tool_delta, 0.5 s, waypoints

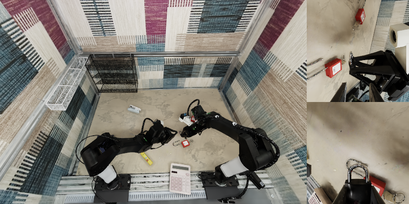R 187 796 370, -52 85 -2, 73 46 50, 31. L 119 758 358, 80 46 38, 41 -89 20, 32. Camera 884, -1 77 63, 100 2 0

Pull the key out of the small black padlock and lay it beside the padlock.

R510499496463504630487 L499498511502499501501
